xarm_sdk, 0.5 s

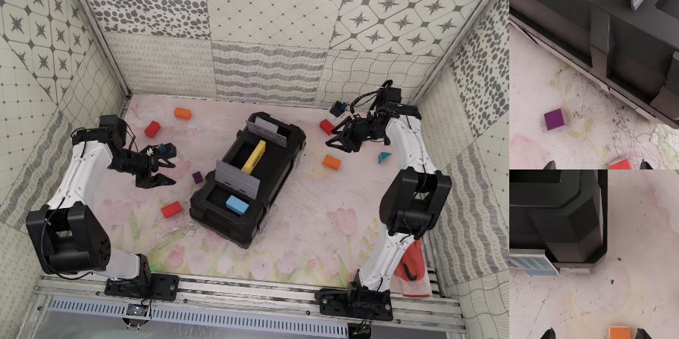R 451 -223 193, 25 65 -71, 93 -37 -1, 50. L 275 249 194, 19 -66 -73, -97 -23 -5, 50. Camera -121 -6 934, 51 2 -86, 8 -100 2
right.set_servo_cartesian([451.0, -223.2, 193.4, -179.2, -44.5, 67.6])
right.set_gripper_position(455)
left.set_servo_cartesian([275.2, 249.5, 194.2, -176.1, -42.9, -79.6])
left.set_gripper_position(460)

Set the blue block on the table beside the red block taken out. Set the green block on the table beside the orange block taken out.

right.set_servo_cartesian([447.3, -144.8, 238.6, -178.1, -43.0, 64.7])
right.set_gripper_position(464)
left.set_servo_cartesian([246.3, 182.4, 233.4, -181.2, -43.7, -92.2])
left.set_gripper_position(464)
